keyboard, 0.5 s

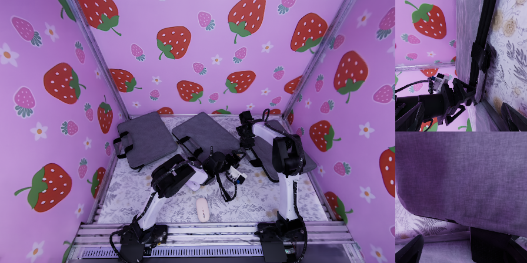R 278 830 626, 6 93 37, 28 34 -90, 93. L 221 782 450, 87 23 44, -20 97 -11, 92. Camera 879, -1 77 64, 100 1 0

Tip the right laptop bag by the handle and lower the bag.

R> d3 r1 w3
